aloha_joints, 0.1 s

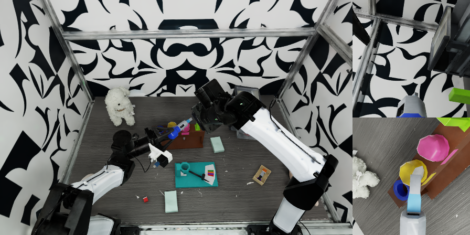R joints 46 102 117 -69 11 92, 332 -16 321, 55 28 -79, -58 -54 -60, 29. L joints -16 76 30 49 48 78, 306 82 253, 42 -91 1, -16 -8 -98, 40. Camera -124 68 889, 63 -1 -78, -1 -100 0
[-0.280, 1.328, 0.528, 0.860, 0.840, 1.357, 0.44, 0.800, 1.776, 2.038, -1.204, 0.193, 1.613, 0.32]

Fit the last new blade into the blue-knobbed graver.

[-0.269, 1.248, 0.694, 0.311, 0.737, 1.241, 0.00, 0.800, 1.776, 2.038, -1.204, 0.193, 1.613, 0.34]
